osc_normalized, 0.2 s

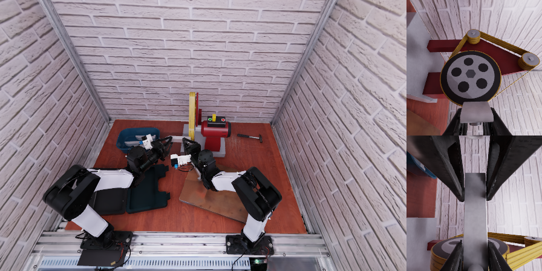R 391 -3 214, 82 58 0, 0 -1 100, 27. L 396 70 214, 81 -59 1, -1 0 100, 27. Camera -132 -80 887, 65 -1 -76, 2 -100 3

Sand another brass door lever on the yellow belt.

[0.000, 0.000, 0.000, 0.000, 0.000, 0.000, 1.00, 0.000, 0.000, 0.000, 0.000, 0.000, 0.000, 0.44]
